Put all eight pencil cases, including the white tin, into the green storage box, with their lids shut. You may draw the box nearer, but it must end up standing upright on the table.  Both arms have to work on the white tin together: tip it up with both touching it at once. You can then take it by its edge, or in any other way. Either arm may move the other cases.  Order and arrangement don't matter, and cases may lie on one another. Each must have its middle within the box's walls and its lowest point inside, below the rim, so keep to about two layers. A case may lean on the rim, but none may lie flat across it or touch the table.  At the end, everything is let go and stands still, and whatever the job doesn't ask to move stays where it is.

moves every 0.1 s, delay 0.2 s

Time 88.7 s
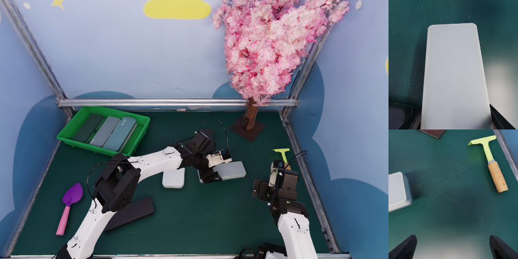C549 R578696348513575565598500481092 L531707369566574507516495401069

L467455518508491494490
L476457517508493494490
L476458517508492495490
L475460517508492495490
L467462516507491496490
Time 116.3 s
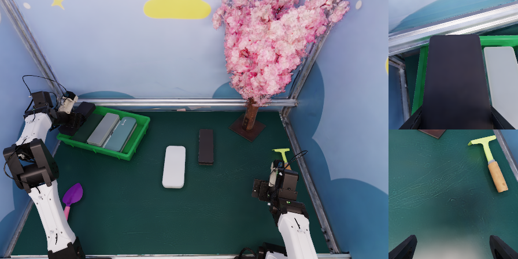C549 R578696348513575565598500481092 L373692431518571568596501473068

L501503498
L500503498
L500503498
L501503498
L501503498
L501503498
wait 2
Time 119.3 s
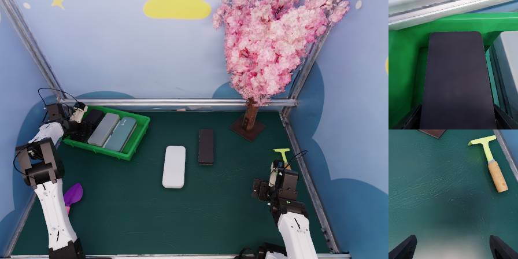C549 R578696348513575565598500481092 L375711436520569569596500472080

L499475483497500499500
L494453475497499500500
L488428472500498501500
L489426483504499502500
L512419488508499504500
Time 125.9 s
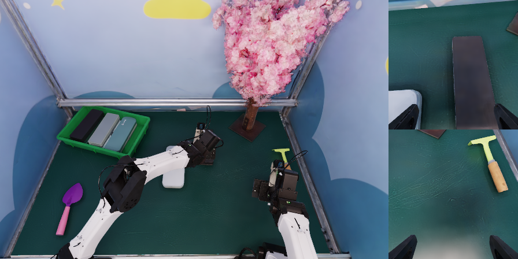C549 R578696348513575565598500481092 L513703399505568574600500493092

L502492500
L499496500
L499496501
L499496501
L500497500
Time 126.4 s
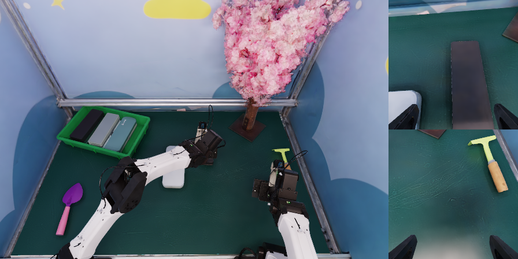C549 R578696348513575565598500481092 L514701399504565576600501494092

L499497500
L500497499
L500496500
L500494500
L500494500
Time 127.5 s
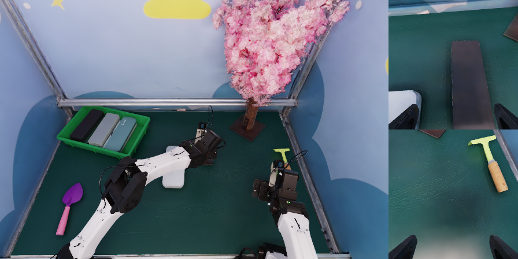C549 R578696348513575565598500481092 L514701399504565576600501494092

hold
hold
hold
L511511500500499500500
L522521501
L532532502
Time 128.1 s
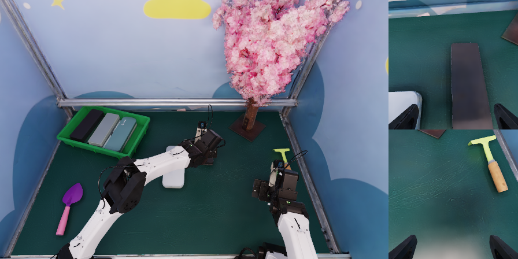C549 R578696348513575565598500481092 L514699399505564576600500494092

L523542499498498503500
L505561498496498506500
L491567501496497507500
L489555504497497505500
L490551505498497504500
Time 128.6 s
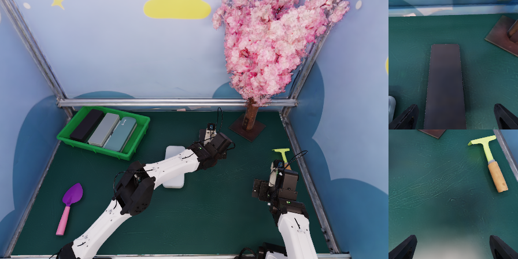C549 R578696348513575565598500481092 L524703399508562578600496493092

L490547505498498504500
L490540504498498504500
L491537504498498504500
L491534503498498505500
L491534503497498505500
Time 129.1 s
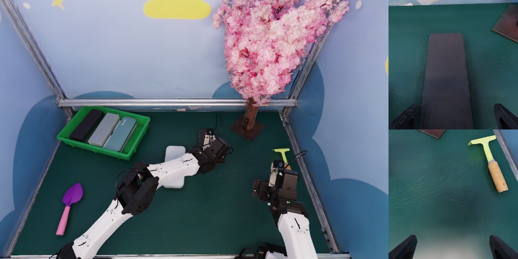C549 R578696348513575565598500481092 L524709399508562578600496493092

L490535502497498505490
L490534502497498505490
L490529502497498505472
L492526499496499504477
L494526497495500504488
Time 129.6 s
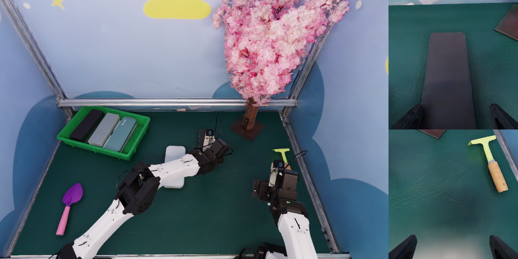C549 R578696348513575565598500481092 L523711400506561579600497495077

L498526495495501503500
R491501501501503500500 L496511489494501504500
R483502502502507500500 L494497482493502505500
R483502501502508501500 L493494481492502505500
R480503501502508501500 L490481479493503504500
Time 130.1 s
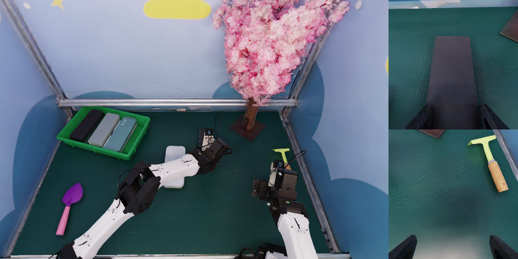C549 R576696349513575565598500481092 L522711402504560580600498497060

R476504502503508501500 L487468478494504502500
R466505504503506500500 L486455479496504500500
R475506503503506500500 L491451485499504499500
R478504504503507500500 L486444495503504496500
R476502505504506501500 L480438503506504494500
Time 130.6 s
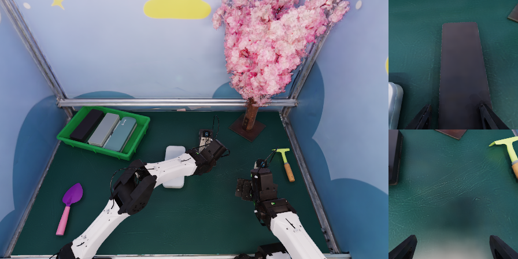C549 R561697350510573568599501484092 L517711396502567574600503495060

R467499507505504501500 L473431509508504492500
R478496507505505501500 L486432513510503491500
R488491509506506501500 L496436512510503490500
R483490509507505502500 L493443508509505492500
R471494509505503501500 L481448504508505494500
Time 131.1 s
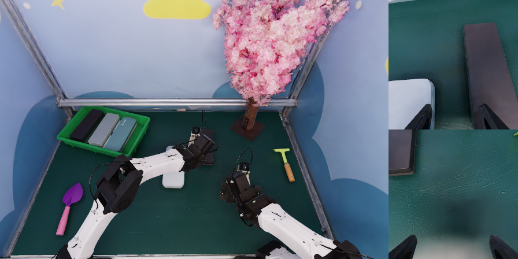C549 R549701349509574566599501486092 L506705396503569572600504493060

R460498507504500501500 L470445506508505494500
R469496508504502501500 L477440511509504493500
R470496507505503501500 L479438512510505492500
R468496507505503501500 L479441509510506493500
R461499506504501500500 L473446506509507495500
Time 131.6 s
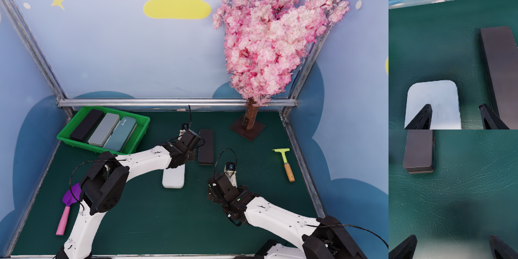C549 R536702350507574567599501489092 L495702397505570572599503490060

R470498506504502501500 L478448507509505495500
R470498506504503500500 L478448509510506494500
R468499505503503499500 L476449508510506494500
R460501504502501498500 L470450507510507495500
R473502503502502498500 L478450508510506495500
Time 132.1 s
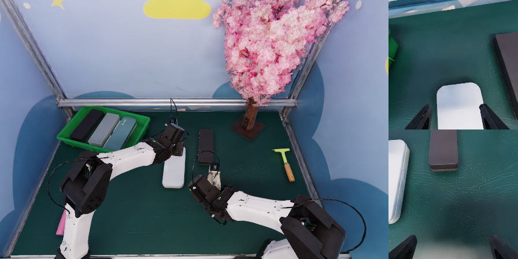C549 R521704350504573568600502492092 L482697398508570571599502487060

R476502502502502497500 L479450509511506495500
R474502503502502497500 L478453508511507495500
R464502503503500497500 L470456507510507495500
R473502503503501497500 L477455507511506496500
R475505502503501497500 L479454509512506496500
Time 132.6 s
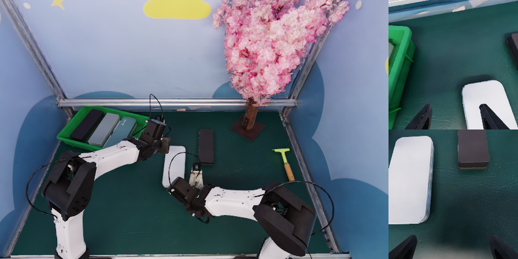C549 R505705351501573568600502496092 L468695400511571570599502483060

R474508504503501497500 L480456508512507496500
R466510504503500498500 L474459507511508496500
R472509503503500498500 L475459508511506496500
R481511503503501498500 L474459509512507497500
R488514504502502498500 L475460509513508497500
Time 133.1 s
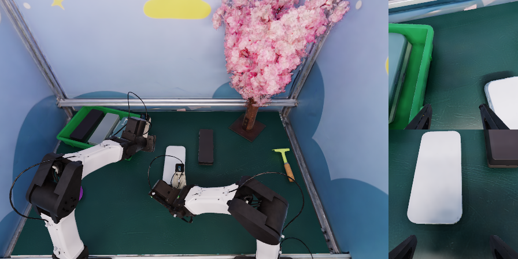C549 R491708352499572569600502499092 L454695402513571569598500481060

R489518505502502498500 L469463509512508498500
R493513504502501498500 L479462509513506498500
R496506503503501498500 L480464509512507498500
R498500502503501499500 L479467508511508499500
R499499502503501498500 L472470509509508499500
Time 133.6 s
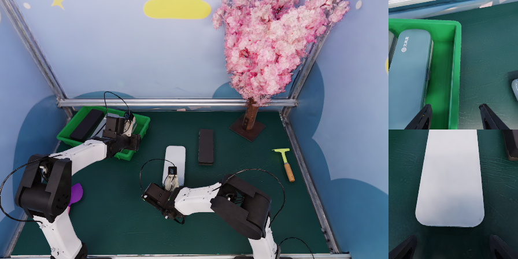C549 R486714352499573569600502500092 L439696404515571569598499479060

R500500502502501498500 L476470509509506500500
R501500502502501498500 L478472510510507500500
R502501501502501498500 L481475511510508500500
R502502500 L480476512510507500500
R502501500 L478478514510505500500
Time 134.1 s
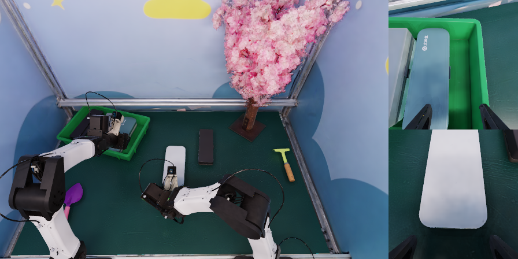C549 R485713353499572570600502499092 L427696405518571568597498476060

L487476513511506500500
L492473513511505500500
L494471513511504501500
L494471512511503501500
L493471512510503501500
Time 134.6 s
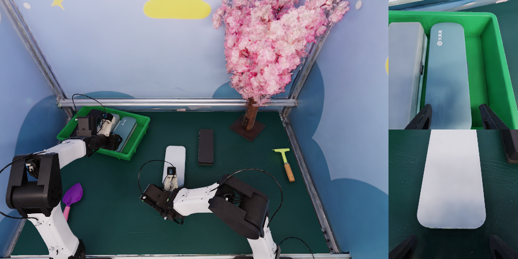C549 R485714353500571571600501499092 L418699406520571568597497474060

L494471512510503501500
L494471512510502501500
L494471512510502501500
L495470513510502501500
L498470513510503501500
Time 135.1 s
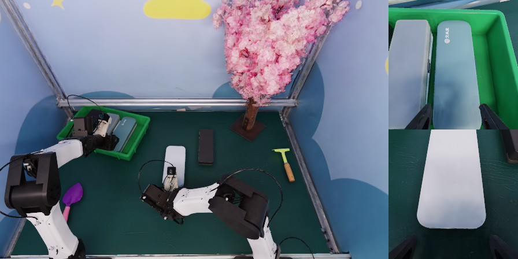C549 R485714353500571571600501499092 L414699406520571568597497475060

L501470513510503501500
L503469512510503501500
L502469511510503501500
L502469512510503501500
L502469512510503501500
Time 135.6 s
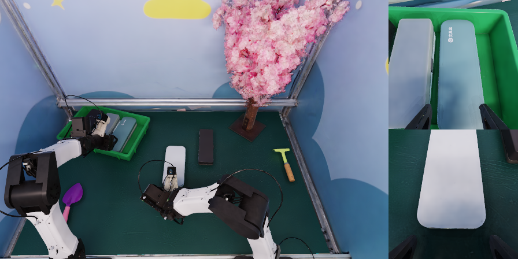C549 R485714353500571571600501499092 L413700406520570568597496475060

L502471510510502501500
L501476507508501501500
L501481503506500501500
L501485502504500501500
L501490501
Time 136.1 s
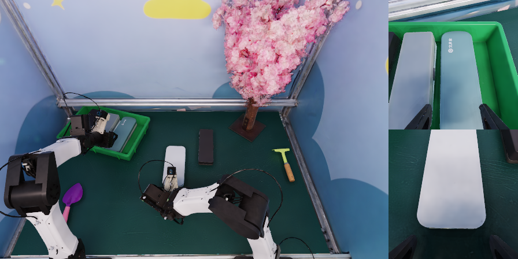C549 R485714353500571571600501499092 L413695409521566572596499473060

L501498500
hold
hold
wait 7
R504486500499499500500 L513498498500497500533
R509472501499498499500 L526496496501493500533
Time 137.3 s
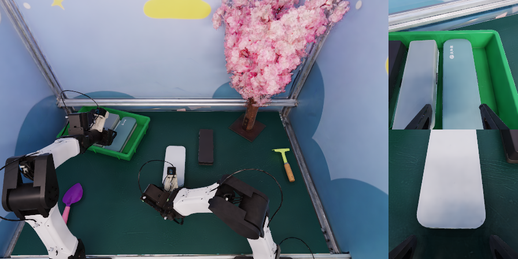C549 R485714353500571571600501499092 L413692409521564574596500473060

R508472501 L525495496501494499517
R517476501500495501500 L529497493501494498500
R528487498499493500500 L529500493500492498500
R538493496499491499500 L534504491499491498500
R523492499500493501500 L527505492498493498500
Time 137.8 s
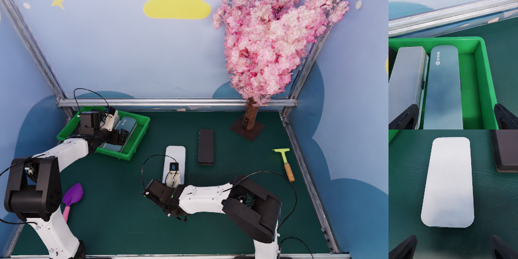C549 R489706353499571571600502500092 L423689409519563575597501475092

R519491500500492502500 L526505493498493499500
R521492499500491501500 L525505494498492499500
R533494496499490499500 L533505495497492500500
R525493498500492500500 L530505495497494499500
R523492498500491500500 L528505496497494499500
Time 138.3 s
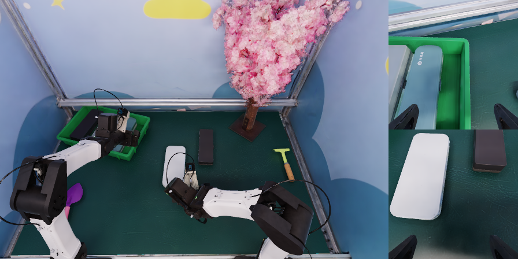C549 R505705351496573569600500506092 L437690407515564576598501480092

R525493496499490499500 L527510496497493500500
R534494494498489499500 L532513494496492501500
R525493496499491499500 L528516495495494501500
R524495493499489498500 L528518494495494501500
R526497491498488497500 L527519494495493501500
